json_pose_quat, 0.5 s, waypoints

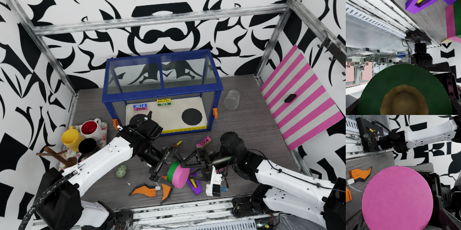R 117 -25 206, -15 97 -20, 13 22 97, 95. L 113 13 195, -49 -71 -51, 82 -58 2, 86. Camera -93 30 889, 56 -4 -83, -10 -99 -3
{"right": {"position": [0.117, -0.025, 0.206], "rotation": [0.099, -0.006, -0.774, -0.625], "gripper": 0.095}, "left": {"position": [0.113, 0.013, 0.195], "rotation": [0.235, 0.773, 0.396, -0.436], "gripper": 0.086}}

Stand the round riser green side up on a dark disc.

{"right": {"position": [0.133, -0.051, 0.204], "rotation": [0.157, -0.155, -0.785, -0.579]}, "left": {"position": [0.114, 0.010, 0.197], "rotation": [0.240, 0.773, 0.391, -0.439], "gripper": 0.045}}
